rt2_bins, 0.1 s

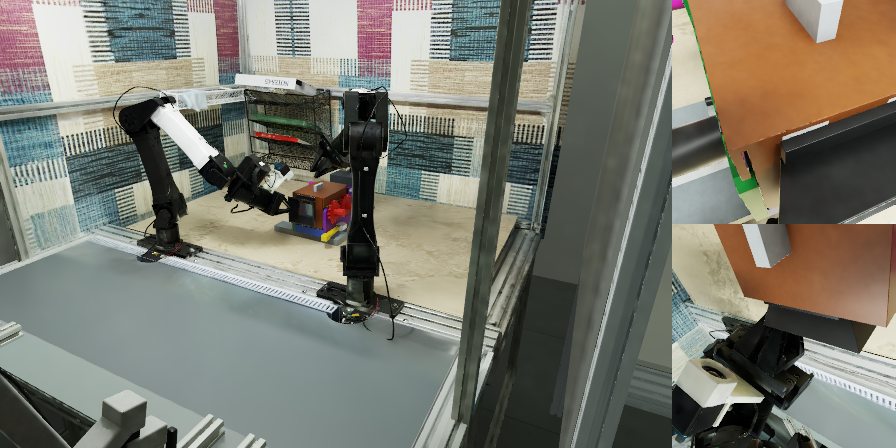R 218 -65 226, -23 65 -72, -29 -76 -59, 17. L 207 26 105, 79 -36 -49, -41 -91 0, 3. Camera -864 -705 576, 82 44 -37, 47 -88 0

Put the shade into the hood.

0 128 128 128 128 128 128 205 128 127 127 127 127 129 255
